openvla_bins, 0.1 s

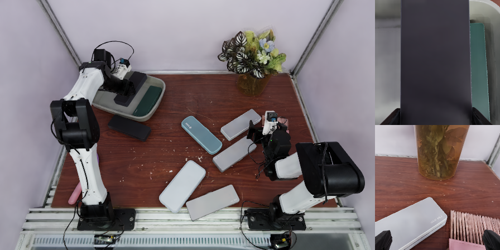R 320 -8 883, 5 -68 73, 100 -1 -8, 94. L -276 -158 956, 25 12 96, 92 27 -27, 68. Camera 846, 0 -53 -85

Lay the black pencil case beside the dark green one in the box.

128 128 128 128 128 128 254 127 128 130 128 127 128 135
